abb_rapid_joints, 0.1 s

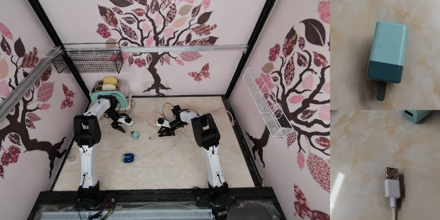R joints 19 132 92 -45 -58 -74, 368 -22 40, -24 82 -52, 97 19 -14, 23. L joints -2 137 117 -84 30 117, 405 202 61, -23 -48 -84, -90 44 -1, 56. Camera -123 -56 869, 64 0 -77, -2 -100 -1
T_ROB_R: MoveAbsJ [19.5,132.4,92.4,-44.6,-58.4,-74.0], vmax, fine, tool0;
T_ROB_R: g_MoveTo 23.1;
T_ROB_L: MoveAbsJ [-2.0,136.6,116.9,-84.2,30.3,117.4], vmax, fine, tool0;
T_ROB_L: g_MoveTo 56.4;

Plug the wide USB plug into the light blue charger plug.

T_ROB_R: MoveAbsJ [19.5,132.4,92.3,-44.5,-58.4,-74.0], vmax, fine, tool0;
T_ROB_R: g_MoveTo 24.3;
T_ROB_L: MoveAbsJ [-3.0,136.7,114.3,-81.8,30.6,117.4], vmax, fine, tool0;
